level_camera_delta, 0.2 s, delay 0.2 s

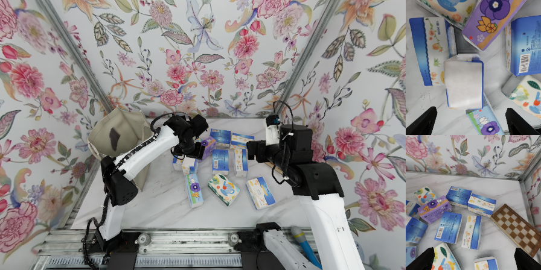R 216 457 333, -8 60 80, 100 0 10, 94. L -58 610 381, 5 98 18, 98 -1 -20, 86. Camera 793, 0 77 64, 100 0 0

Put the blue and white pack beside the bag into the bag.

R500500500500500500501 L497560498497497503501
